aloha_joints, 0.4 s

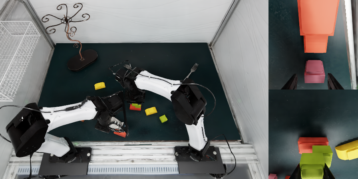R joints 49 117 92 -65 0 56, 256 -14 75, 0 0 -100, -12 -99 0, 31. L joints -51 85 45 -50 0 58, 140 131 42, 0 0 -100, -94 34 0, 51. Camera -115 -15 861, 50 1 -87, -1 -100 -1
[-0.899, 1.485, 0.788, -0.868, -0.007, 1.012, 0.55, 0.849, 2.049, 1.604, -1.135, 0.002, 0.970, 0.33]

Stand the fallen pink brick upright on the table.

[-0.900, 1.521, 0.728, -0.777, -0.007, 1.002, 0.56, 0.850, 2.051, 1.592, -1.131, 0.002, 0.983, 0.00]
